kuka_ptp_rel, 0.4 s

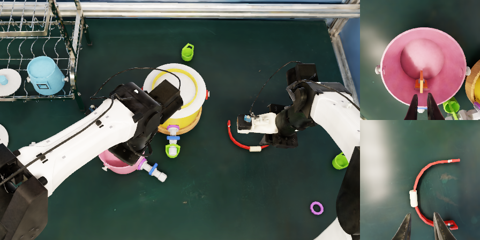R joints 0 102 68 -52 -16 -89, 327 -262 65, 7 28 -96, 100 -3 6, 31. L joints -44 113 93 -72 -11 -101, 286 76 104, 11 17 -98, 84 -55 0, 13. Camera -4 4 866, 43 -6 -90, -3 -100 5

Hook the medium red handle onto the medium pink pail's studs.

R: PTP_REL {A1 -1.00, A2 1.60, A3 0.59, A4 -0.29, A5 -0.48, A6 -2.01}
R: GRIP(32.1)
L: GRIP(12.8)
